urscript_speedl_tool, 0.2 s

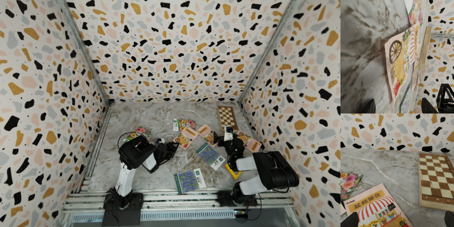R 352 782 500, -6 23 97, 100 -3 7, 95. L 56 871 443, 66 38 65, 27 -92 27, 50. Camera 902, 1 76 64, 100 -2 0

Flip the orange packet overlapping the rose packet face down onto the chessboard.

speedl(in_tool([0.000, 0.000, 0.000, 0.00, 0.00, 0.00]), a=5) # right
rq_move(0) # right
speedl(in_tool([0.002, -0.013, 0.007, -0.02, 0.01, 0.00]), a=5) # left
rq_move(122) # left
